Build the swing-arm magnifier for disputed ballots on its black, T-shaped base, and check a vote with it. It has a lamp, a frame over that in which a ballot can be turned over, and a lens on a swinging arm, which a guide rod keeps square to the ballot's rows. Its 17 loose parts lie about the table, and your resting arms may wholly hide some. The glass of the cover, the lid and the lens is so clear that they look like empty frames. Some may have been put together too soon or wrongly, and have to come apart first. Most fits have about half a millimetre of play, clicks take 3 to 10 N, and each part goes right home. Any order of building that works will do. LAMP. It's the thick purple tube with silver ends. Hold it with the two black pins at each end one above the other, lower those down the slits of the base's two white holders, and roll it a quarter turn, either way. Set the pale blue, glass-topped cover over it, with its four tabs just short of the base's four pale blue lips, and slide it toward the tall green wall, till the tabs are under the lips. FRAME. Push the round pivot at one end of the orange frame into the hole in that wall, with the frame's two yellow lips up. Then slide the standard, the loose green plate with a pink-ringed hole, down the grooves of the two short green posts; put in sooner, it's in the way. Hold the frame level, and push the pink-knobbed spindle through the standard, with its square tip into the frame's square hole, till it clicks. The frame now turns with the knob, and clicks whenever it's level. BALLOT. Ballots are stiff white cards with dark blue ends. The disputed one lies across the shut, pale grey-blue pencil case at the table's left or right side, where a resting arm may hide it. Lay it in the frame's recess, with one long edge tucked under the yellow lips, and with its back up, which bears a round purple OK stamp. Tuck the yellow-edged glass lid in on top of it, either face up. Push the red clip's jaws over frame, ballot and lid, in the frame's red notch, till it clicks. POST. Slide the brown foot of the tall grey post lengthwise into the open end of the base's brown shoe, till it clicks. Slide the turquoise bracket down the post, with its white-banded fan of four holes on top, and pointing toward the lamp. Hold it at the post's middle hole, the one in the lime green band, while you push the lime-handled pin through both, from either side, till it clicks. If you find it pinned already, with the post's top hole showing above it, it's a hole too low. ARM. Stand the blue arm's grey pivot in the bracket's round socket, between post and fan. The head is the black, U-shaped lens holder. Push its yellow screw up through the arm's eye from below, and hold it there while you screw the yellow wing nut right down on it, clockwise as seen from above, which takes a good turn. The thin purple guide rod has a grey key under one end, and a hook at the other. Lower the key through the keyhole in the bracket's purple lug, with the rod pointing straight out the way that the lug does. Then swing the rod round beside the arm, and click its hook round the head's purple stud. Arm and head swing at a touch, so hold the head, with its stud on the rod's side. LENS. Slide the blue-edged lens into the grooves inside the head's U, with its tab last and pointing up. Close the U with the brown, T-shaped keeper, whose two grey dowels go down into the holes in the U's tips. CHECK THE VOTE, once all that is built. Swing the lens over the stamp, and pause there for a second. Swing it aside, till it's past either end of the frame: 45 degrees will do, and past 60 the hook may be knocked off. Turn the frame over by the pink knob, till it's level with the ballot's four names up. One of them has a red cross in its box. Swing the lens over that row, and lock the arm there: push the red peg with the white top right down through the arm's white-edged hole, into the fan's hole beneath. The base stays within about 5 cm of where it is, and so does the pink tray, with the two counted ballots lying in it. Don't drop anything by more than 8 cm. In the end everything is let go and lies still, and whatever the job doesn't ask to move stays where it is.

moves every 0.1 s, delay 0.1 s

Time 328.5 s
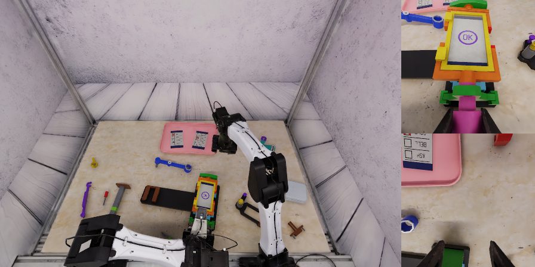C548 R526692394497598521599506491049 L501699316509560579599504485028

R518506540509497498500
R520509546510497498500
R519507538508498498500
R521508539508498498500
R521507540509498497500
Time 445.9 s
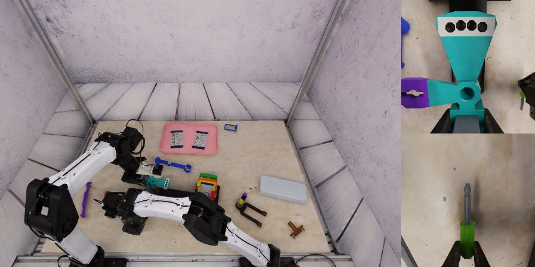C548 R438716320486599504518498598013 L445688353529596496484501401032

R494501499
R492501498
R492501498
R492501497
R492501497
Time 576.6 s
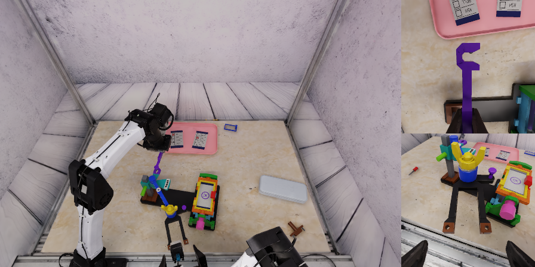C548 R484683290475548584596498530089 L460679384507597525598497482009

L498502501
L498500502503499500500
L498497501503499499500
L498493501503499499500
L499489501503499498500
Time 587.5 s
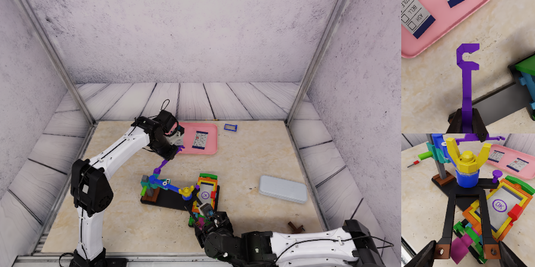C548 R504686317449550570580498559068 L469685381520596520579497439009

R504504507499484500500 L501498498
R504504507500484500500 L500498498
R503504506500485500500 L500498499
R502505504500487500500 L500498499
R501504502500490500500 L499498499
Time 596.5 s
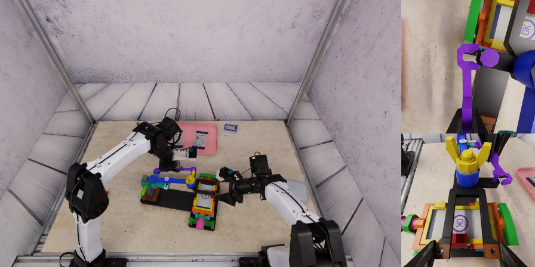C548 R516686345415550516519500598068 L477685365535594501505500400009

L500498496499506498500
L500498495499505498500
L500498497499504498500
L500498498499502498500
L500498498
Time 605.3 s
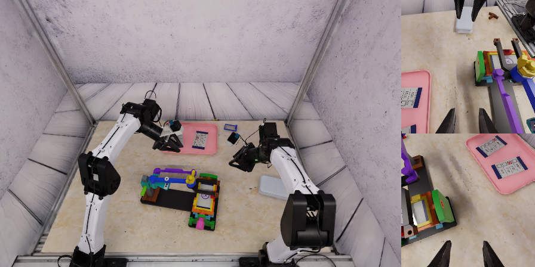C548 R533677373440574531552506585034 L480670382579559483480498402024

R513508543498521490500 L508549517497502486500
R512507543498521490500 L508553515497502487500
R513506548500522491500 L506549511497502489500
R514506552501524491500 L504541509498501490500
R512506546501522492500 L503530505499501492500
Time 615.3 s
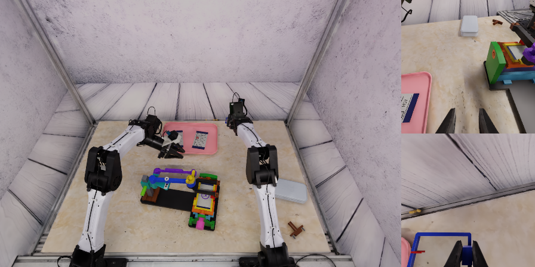C548 R552698451520564575597499475010 L481690388588543481479501402024

R492425455502500501500
R495437468503501501500
R495439465504501501500
R494445458503501501500
R493454449
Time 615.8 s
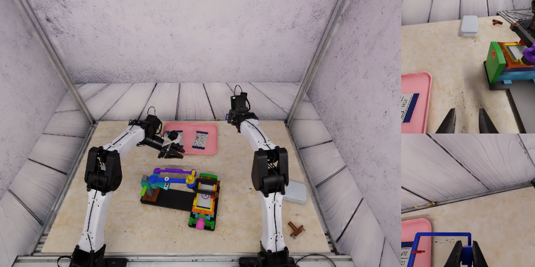C548 R550680437518564575597500476010 L481690388588543481479501402024

R491451450
R492451455505501500500
R494458455504501500500
R496466454503501500500
R496470453
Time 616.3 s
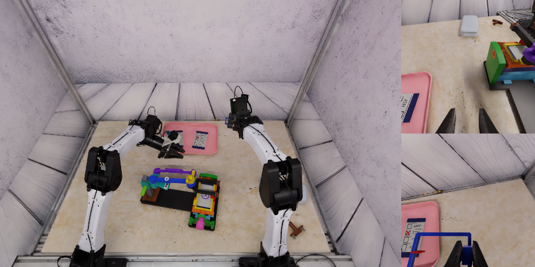C548 R546669420517565574598500478010 L481690388588543481479501402024

R497473452503502500500
R497475451504502500500
R498477451504502500500
R499482451503502501500
R500484452503502501500
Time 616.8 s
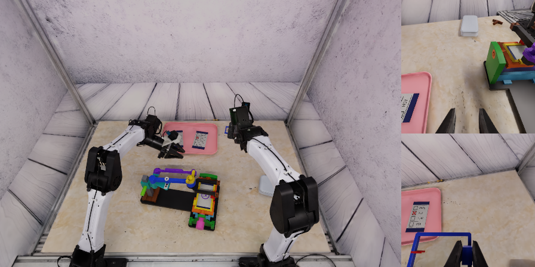C548 R545665402516565574598500479010 L481690388588543481479501402024

R500488451503501500500
R500493451503501500500
R501495451503502500500
R502497452503502500500
R503499453503502500500
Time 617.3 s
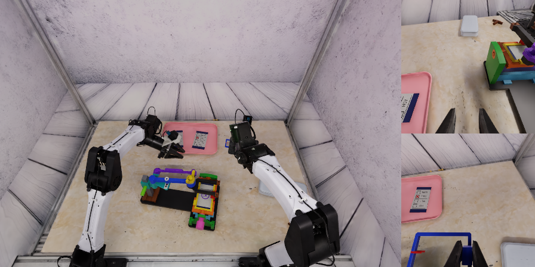C548 R544666383515565575598501480010 L481690388588543481479501402024

R503501453502503500500
R504504454502503500500
R505506454502503500500
R507509454502503499500
R507510455502504499500
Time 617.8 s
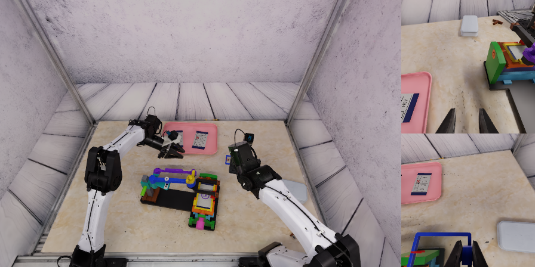C548 R543670366513565575598501482010 L481690388588543481479501402024

R507504469502504499500
R507506470502504499500
R508509467503503499500
R508514461502502498500
R509509469502503499500
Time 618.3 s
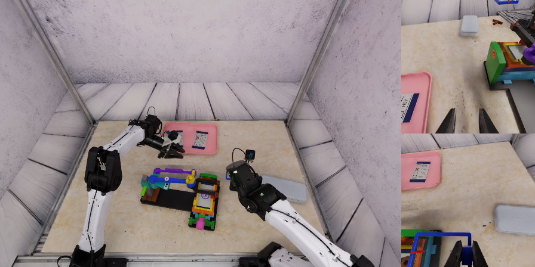C548 R543676352513565575599501483010 L481690388588543481479501402024

R507508477503504499500
R505510482503503499500
R503512482503502498500
R504509485503503499500
R505502491503503499500
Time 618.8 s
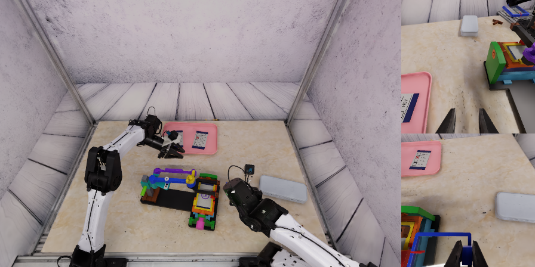C548 R542682343511564576599501485010 L481690388588543481479501402024

R504500496503504499500
R503499499503503499500
R500500500502502499500
R498502501502502499500
R496501502502502499500
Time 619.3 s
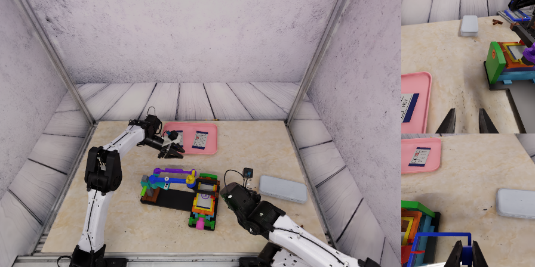C548 R541684342512565575599500484010 L481690388588543481479501402024

R496500502503502500500
R499497502504502500500
R501495502504502500500
R502494502504502500500
R503495501504502499500
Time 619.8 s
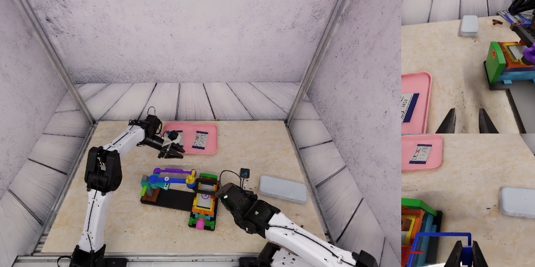C548 R538686342512565575599500485010 L481690388588543481479501402024

R503494501504502499500
R503495500503502499500
R503495500503502500500
R503496500
R502497500
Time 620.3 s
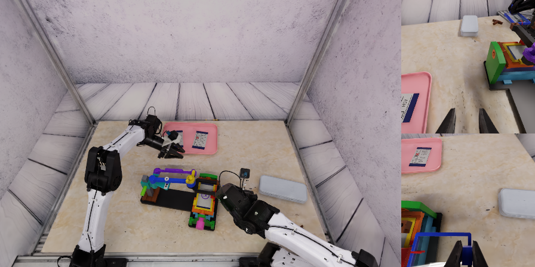C548 R539685343513563576599500483010 L481690388588543481479501402024

R501499500
hold
hold
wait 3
R498498501500500501506
R495495502501500501500
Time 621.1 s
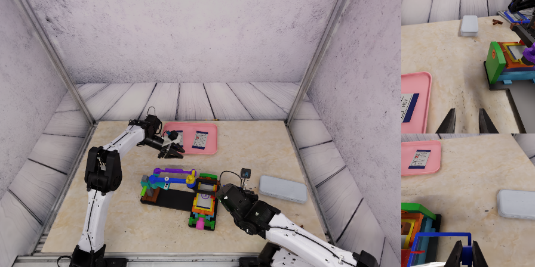C548 R539684343514563577598500483010 L481690388588543481479501402024

R493495503
R492495503
R493497503
R493497503500501501500
R495496503
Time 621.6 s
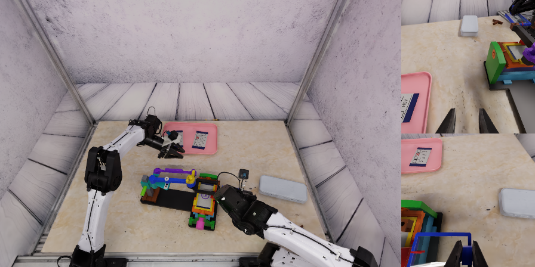C548 R538686342513563576599500483010 L481690388588543481479501402024

R496495503
R497493503
R497493503
R497493503
R497492503
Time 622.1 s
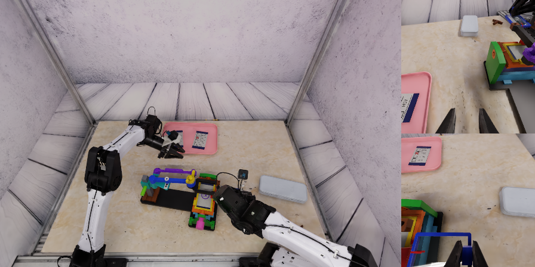C548 R537686342514564576598500483010 L481690388588543481479501402024

R497494503
R499497502
hold
hold
hold
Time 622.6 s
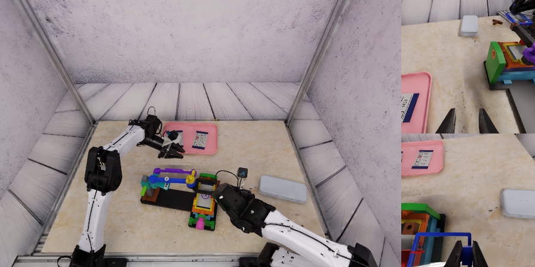C548 R536684343513563577598501482010 L481690388588543481479501402024

R499500500
R498500500
R497500500
R496499500
R496499501
R496499501
R496500500
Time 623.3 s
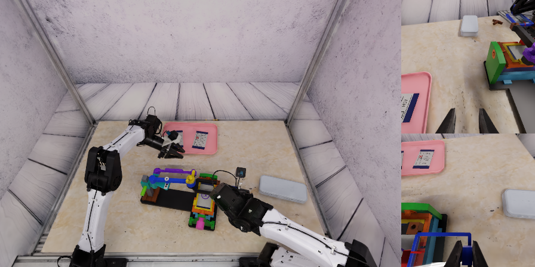C548 R535684343513563577598501483010 L481690388588543481479501402024

R495500500
R497500500
hold
hold
hold
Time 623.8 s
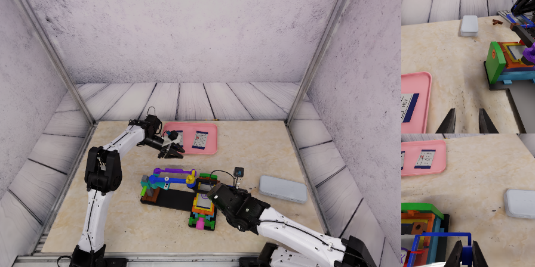C548 R534684344513563577598501483010 L481690388588543481479501402024

R497500500500500500508
R494500501
R491500501
R491500502
R491500502501501501500
R492500502
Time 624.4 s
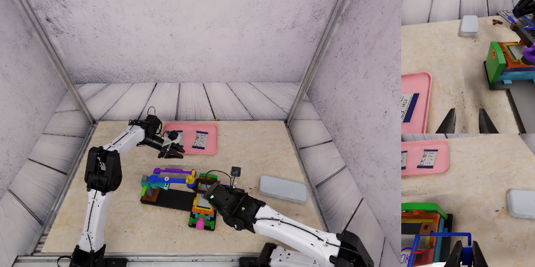C548 R531684344513563577599500483010 L481690388588543481479501402024

R493500501
R493500501
R492500501
R493500501
R496500501
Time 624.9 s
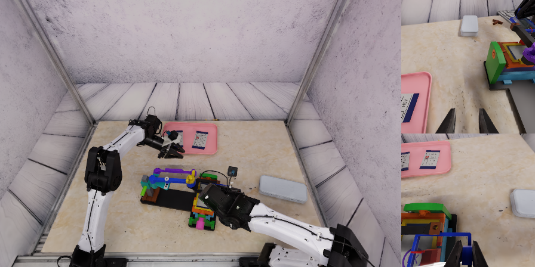C548 R528684344513563577598501482010 L481690388588543481479501402024

hold
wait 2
R498500500
R495501500
R493501500499500499500
R492501501
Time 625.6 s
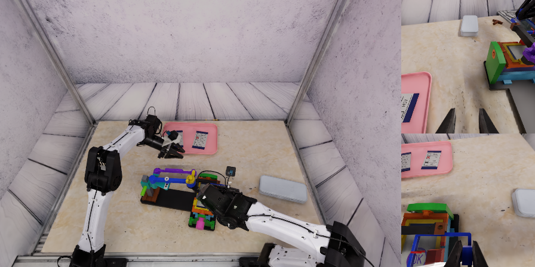C548 R526684345513562577598501482010 L481690388588543481479501402024

R492501501
R493502500
R493501500
R493501500
R496501499
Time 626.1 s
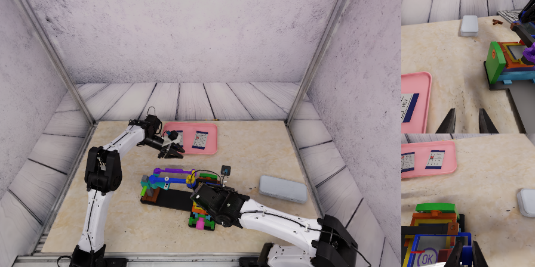C548 R522684345513563577598502482010 L481690388588543481479501402024

R496501500
R496500500
R494500501500500500500
R496500500
hold
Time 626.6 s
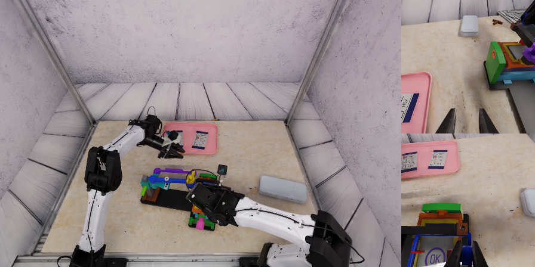C548 R519684346513563577598502482010 L481690388588543481479501402024

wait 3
R498500500
R496500500
R494500501
R493500501
R493500501500501499500
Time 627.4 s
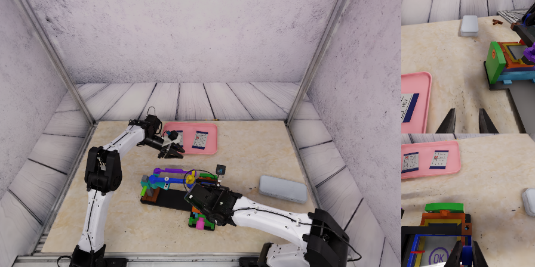C548 R518684346513563577598502482010 L481690388588543481479501402024

R493500501
R494500501
R495500501
R494499501500500501500
R492499501500500503500
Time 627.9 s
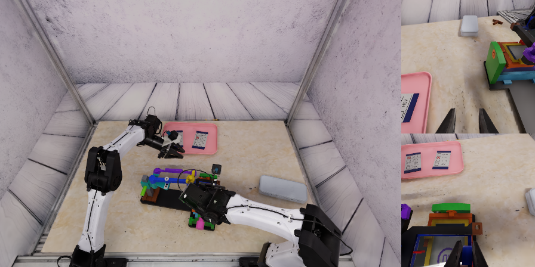C548 R515684347514562577598501481010 L481690388588543481479501402024

R490499501500499505500
R488499501500498506500
R486499501500498507500
R484498501500497508500
R482497501500497509500
R482497501500497509500
R482496501501497509500
R482497501501497509500
R482497501501497509500
R482497501500497509500
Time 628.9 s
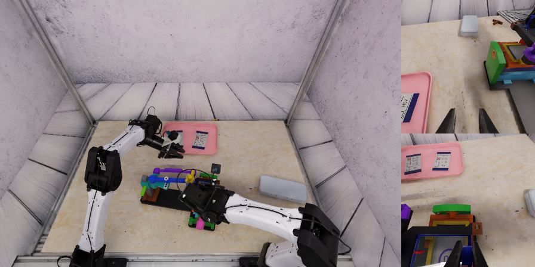C548 R514684347514562577598501481010 L481690388588543481479501402024

R482497502500497509500
R483497502500497509500
R483497501500497508500
R483498501500497508500
R483498501500498508500
R492499501500499504500
R500500500500500500500
R501501499
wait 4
R501501499500500500515
R501501499500500500515
R501501499499500499510
R505502499
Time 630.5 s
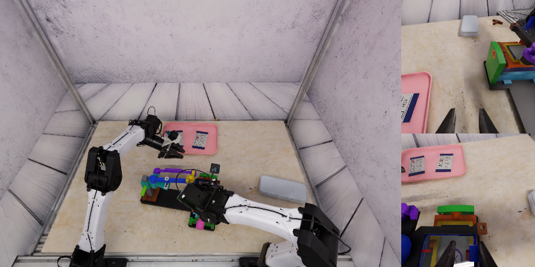C548 R513683347513561578598503482024 L481690388588543481479501402024

R505502499
R505502499
R507496493499501497500
R508490487500501497500
R506489486
R504488488
